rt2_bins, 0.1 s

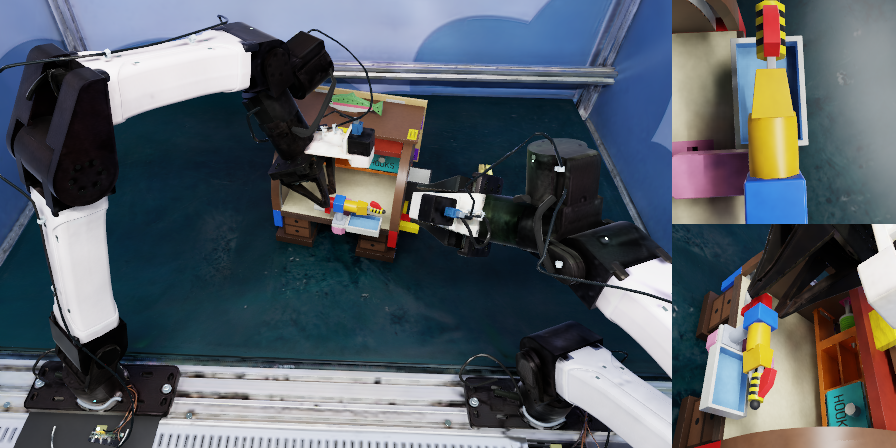R 187 -137 202, 54 76 -35, 67 -14 73, 39. L 256 4 151, -14 -44 -88, -97 26 2, 29. Camera -296 -34 686, 67 3 -74, 4 -100 0

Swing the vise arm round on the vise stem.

0 129 129 129 127 134 127 150 124 136 134 128 128 131 177
